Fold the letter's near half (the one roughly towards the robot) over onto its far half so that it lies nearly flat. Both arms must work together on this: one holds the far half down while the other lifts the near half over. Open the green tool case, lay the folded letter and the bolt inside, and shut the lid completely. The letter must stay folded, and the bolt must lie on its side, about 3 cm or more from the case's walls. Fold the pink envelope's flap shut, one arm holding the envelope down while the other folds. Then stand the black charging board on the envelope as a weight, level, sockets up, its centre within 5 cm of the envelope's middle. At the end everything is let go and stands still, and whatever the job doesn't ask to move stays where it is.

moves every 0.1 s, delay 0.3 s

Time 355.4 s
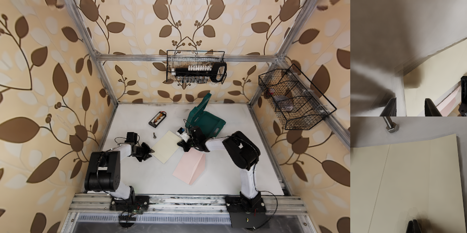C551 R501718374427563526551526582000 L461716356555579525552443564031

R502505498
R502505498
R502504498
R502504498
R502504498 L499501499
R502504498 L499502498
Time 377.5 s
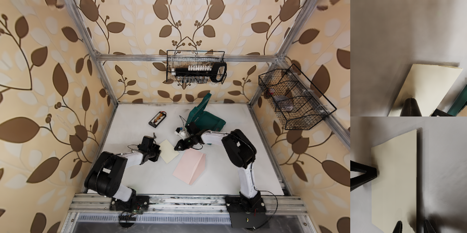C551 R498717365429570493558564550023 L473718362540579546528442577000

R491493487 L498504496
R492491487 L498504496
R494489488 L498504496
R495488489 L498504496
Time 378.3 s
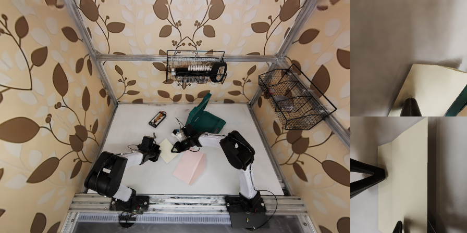C551 R493717361430571493559563550023 L473718362540579546528442577000

R498486496500500501492 L495489493
R498486498 L493480492
R498485500 L491469491
R498485504 L491458495
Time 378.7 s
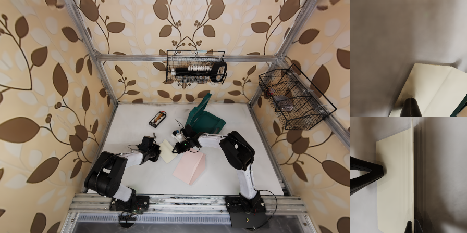C551 R493717360431572492561563549002 L473718361540580545528443577000

R497480505502500503498 L493455501504501498500
R496472507502501503498 L496459503505502498500
R495461508503503505498 L499473502504502498500
R493455510504506506498 L502481503504503498500
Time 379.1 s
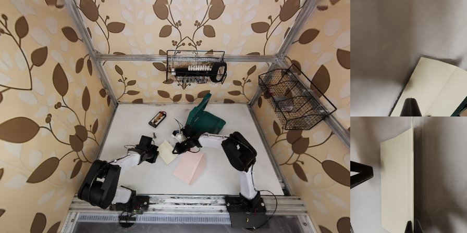C551 R494715358432573491561563548002 L470713357537583541528448581000

R492460511505505506498 L503483506505503497500
R492465512505506505498 L504481509506502497500
R494472512504507504498 L505480511507502496500
R494474513504508504498 L505480512508502496500
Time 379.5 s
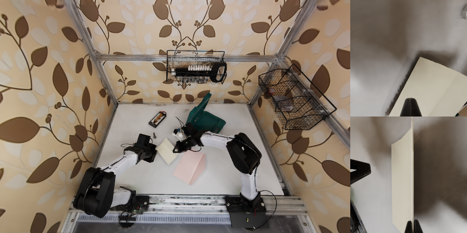C551 R494707357431572492562564545002 L468709355536585539529450582000

R494473513505507505498 L505481512508502497500
R494476512505506504498 L503486509506501498500
R494480512505505504498 L503492506504501498500
R495483511504505504498 L502496504
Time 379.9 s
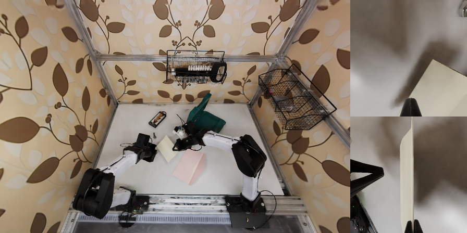C551 R494701357430571496564565541002 L468707356537584540529448581000

R495483511504505504498 L501499502
R495481511505505504498
R495482511505504504498
R495486510505503503498
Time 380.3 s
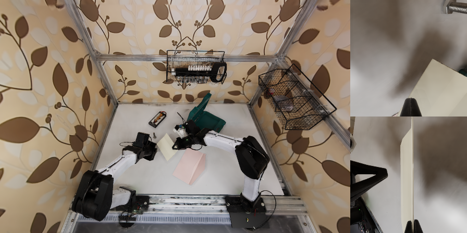C551 R494697357429571499565566538002 L469704357539581543529445578000

R495489510505502503498
R495491510505501503498
R495491510505501503498 L499502499
R495491510505501503498 L499502499
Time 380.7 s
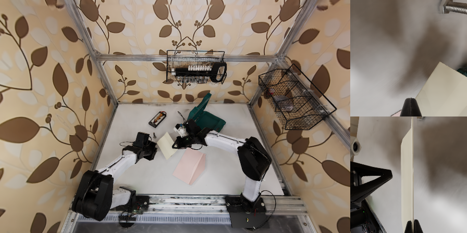C551 R494695357429570501566566536002 L469704358540581544529444578000

R495491510505501503498 L499502499
R496491509505500503498 L500502499
R496492508504500503498 L500502498
R497493506503500502498 L500502499
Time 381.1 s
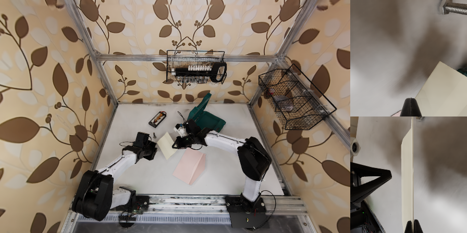C551 R494695358429570502566566536002 L469704358540581544528444578000

R498494504 L500502499
R498496503 L500502499
L500501499
L500502499
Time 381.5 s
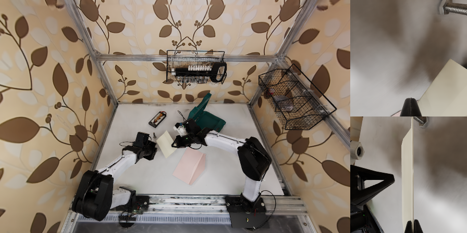C551 R493693359428569504565566538002 L469704358540581544528444578000

L500502499
R501502499 L500501499
L500501499
L500501499
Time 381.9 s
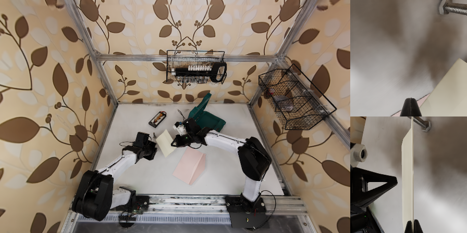C551 R492692360427568505564566539002 L469704358540581544528444578000

hold
L500501499
L500501499
L500501499
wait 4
R508501496499502500498 L494501496500497501500
R516501494499504500498 L488500493500495501500
R530501490499509499498 L478497487500491500500
R539500490500513500498 L470493486501488500500
R541498493500515500498 L468493484500486500500
R541498498500517500498 L467495481499486501500
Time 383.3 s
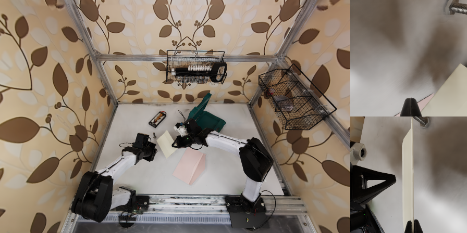C551 R495693358428569505565566538002 L468705356539581544528444578000

R541499502500518500498 L466497479497485501500
R543502502499518500498 L465498478497485501500
R545503505499520500498 L463499476497484500500
R545503509498521499498 L461500474496484500500
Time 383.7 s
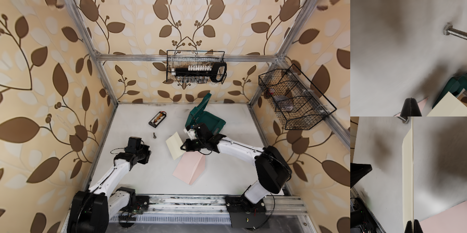C551 R508691354430569515570565530002 L458702352533579551517442580000

R538503510498520499498 L467500475496486500500
R537504515498521499498 L469500475496488500500
R539507516497522499498 L470500473496489500500
R534508515497519499498 L475501477497491499500
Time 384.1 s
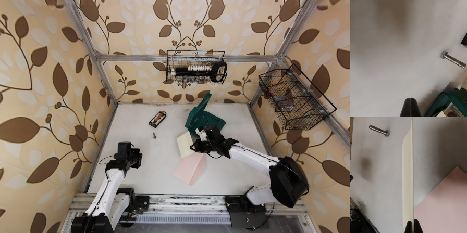C551 R522691355433569527574565517002 L445700347522579557501441581000

R534507519498520499498 L484501480497495499500
R535506522498521499498 L491501485498498499500
R531506520498519499498 L495502488
R530505524498520499498 L498500492
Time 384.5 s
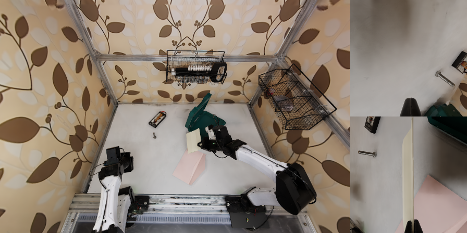C551 R533690360440570539577564502002 L434698341512579560488442580000

R529504528498521499498 L502500496
R525504528499519500498 L503500497
R523503536499520500498 L502499498
R520501542499520500498 L502499498
